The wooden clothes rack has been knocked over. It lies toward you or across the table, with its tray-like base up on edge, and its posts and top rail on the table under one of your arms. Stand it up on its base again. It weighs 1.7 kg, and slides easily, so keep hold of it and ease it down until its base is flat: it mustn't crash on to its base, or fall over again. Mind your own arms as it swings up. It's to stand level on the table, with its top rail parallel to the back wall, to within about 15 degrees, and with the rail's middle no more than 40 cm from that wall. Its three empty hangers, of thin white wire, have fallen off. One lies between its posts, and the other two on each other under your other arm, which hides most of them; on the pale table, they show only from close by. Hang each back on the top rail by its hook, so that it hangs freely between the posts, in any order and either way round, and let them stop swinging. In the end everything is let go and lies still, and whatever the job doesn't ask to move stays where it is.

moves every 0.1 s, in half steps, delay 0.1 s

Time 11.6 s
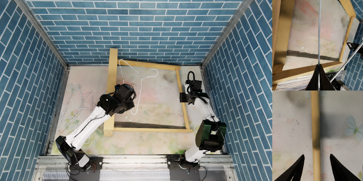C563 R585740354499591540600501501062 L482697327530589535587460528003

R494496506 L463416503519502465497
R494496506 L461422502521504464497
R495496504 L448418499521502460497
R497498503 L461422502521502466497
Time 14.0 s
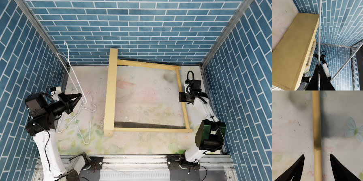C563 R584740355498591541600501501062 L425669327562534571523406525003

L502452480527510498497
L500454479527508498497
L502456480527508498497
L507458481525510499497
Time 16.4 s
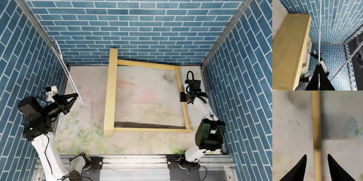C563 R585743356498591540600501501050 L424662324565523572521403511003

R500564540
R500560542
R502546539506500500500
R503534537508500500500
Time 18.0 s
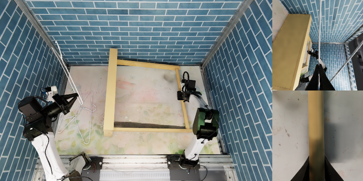C563 R584756366498590543600501502026 L423663325565523573521403512003

R501512489496500499475
R503504489
R505496488495500497490
R514474479495502491490
R525452472497502484490
R542420460498502471490
R558386449498502461490
R573352446501500448490
R564366464504498453490
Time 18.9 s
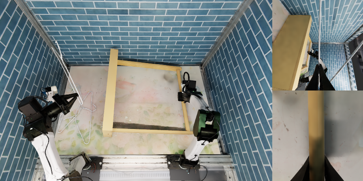C563 R586751360503592539600496500026 L423663325565523573521403512003

R572358470506494446490
R578348476507492441490
R573364484508490445490
R583340485510488436490
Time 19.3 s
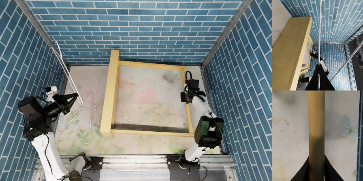C563 R590741355512592537599488498026 L423663325565523573521403512003

R575362492510488443490
R583340491509488434490
R577358493509488441490
R572374495510488445490
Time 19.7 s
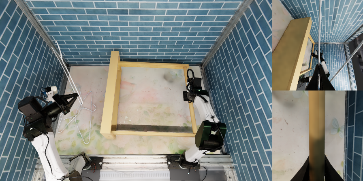C563 R593733354519591537598480500026 L423663325565523573521403512003

R581350490512488436490
R577356493510488438490
R576360496511488440490
R570374497512488444490
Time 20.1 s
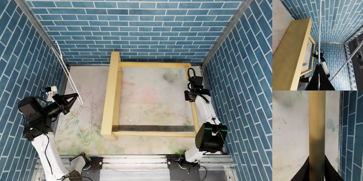C563 R595728353523590536597475500026 L423663325565523573521403512003

R579344497514486435490
R575346498514486437490
R571350499515486439490
R565364501516486443490
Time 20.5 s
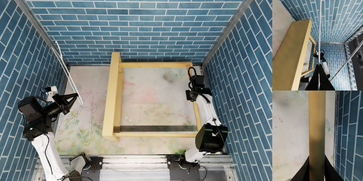C563 R597724352528589535595469501027 L423663325565523573521403512003

R573334501516484435490
R570338504517484438490
R566342505517484440490
R559358503517486445490
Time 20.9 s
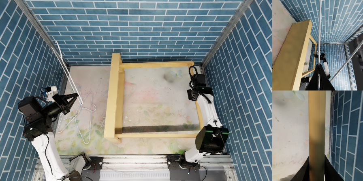C563 R599720352533587536593463503027 L423663325565523573521403512003

R566330503518484436490
R564332504517484438490
R562336504517484440490
R554354500517486447490
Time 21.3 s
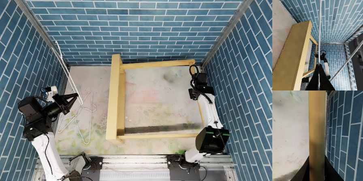C563 R602715353538585537590457505027 L423663325565523573521403512003

R560326498517486438490
R558332497517486440490
R558336497518486442490
R550356493516490449490
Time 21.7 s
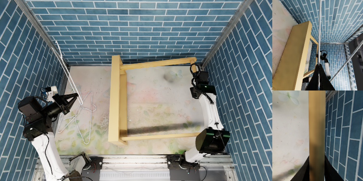C563 R603710354542582539587452507027 L423663325565523573521403512003

R553328496517488440490
R552332499518488442490
R549338497517488445490
R544358493516490451490
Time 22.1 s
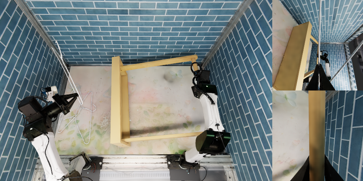C563 R605705355546579541584446509027 L423663325565523573521403512003

R548328494516488443490
R546330492516490443490
R544336493517490447490
R538360486515492454490
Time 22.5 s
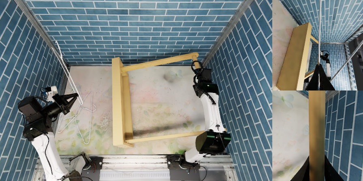C563 R607699356551575543579440511026 L423663325565523573521403512003

R539334492517490445490
R537336491517490445490
R537340491518490449490
R533358486516494455490
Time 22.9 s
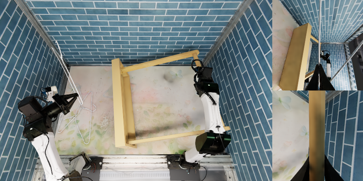C563 R608695357554571545576436512026 L423663325565523573521403512003

R535328491517490445490
R534330489517490447490
R534338488516492449490
R534362481514496456490
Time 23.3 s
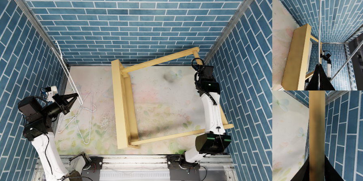C563 R608689359556567549571431513026 L423663325565523573521403512003

R531334491517492447490
R530338489515492447490
R529344487516494449490
R529326493516490443490
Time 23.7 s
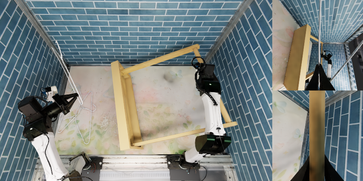C563 R608683361558562552566426515026 L423663325565523573521403512003

R528340489515494447490
R527348485515496452490
R521330494517492445490
R522348489516496451490
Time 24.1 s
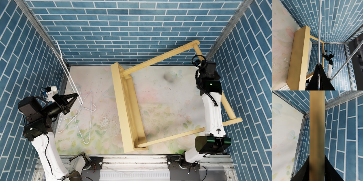C563 R608675363561555557557419516026 L423663325565523573521403512003

R523358487516496455490
R517338493518494449490
R517350488516496451490
R520356483516498455490
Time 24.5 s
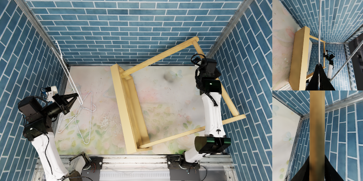C563 R607669366562549561550415516027 L423663325565523573521403512003

R509338487518494449490
R509350483517496453490
R499322490520492444490
R507340481518496450490
